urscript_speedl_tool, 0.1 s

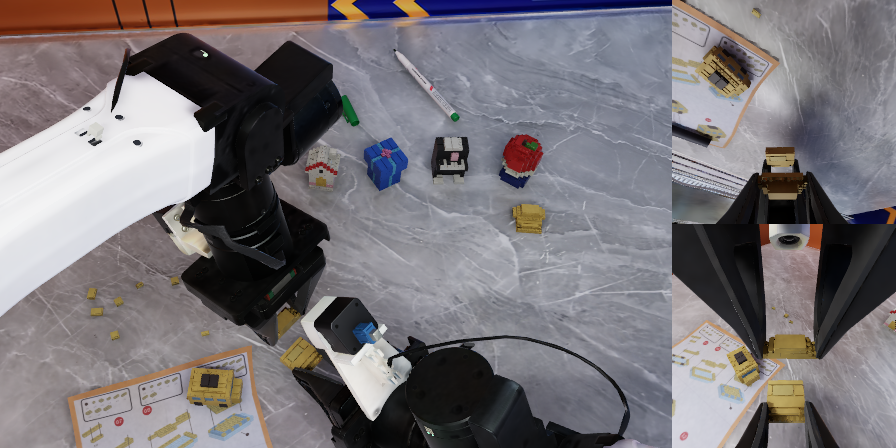R -4 617 252, -70 42 58, 64 0 77, 26. L -36 581 282, 19 97 -15, 65 -1 76, 34. Camera 703, 2 84 54, 100 -2 0

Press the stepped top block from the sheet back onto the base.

speedl(in_tool([0.000, 0.000, 0.000, 0.00, 0.00, 0.00]), a=5) # right
rq_move(255) # right
speedl(in_tool([-0.029, -0.002, 0.011, 0.00, -0.04, 0.02]), a=5) # left
rq_move(191) # left
